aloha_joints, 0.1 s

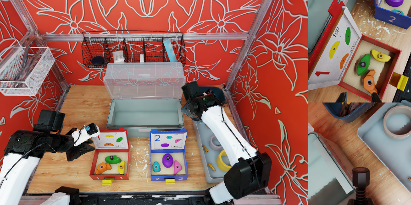R joints 19 86 85 -62 18 56, 351 -242 222, 50 -16 -85, -60 -77 -21, 9. L joints -8 55 70 -79 27 52, 174 203 250, 32 -49 -81, -90 -43 -10, 29. Camera -132 -56 877, 64 1 -76, 0 -100 -1
[-0.141, 0.954, 1.224, -1.380, 0.467, 0.905, 0.30, 0.339, 1.505, 1.485, -1.089, 0.317, 0.969, 0.10]

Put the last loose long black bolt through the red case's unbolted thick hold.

[-0.193, 0.889, 1.331, -1.414, 0.526, 0.955, 0.30, 0.381, 1.412, 1.422, -0.968, 0.272, 0.858, 0.00]
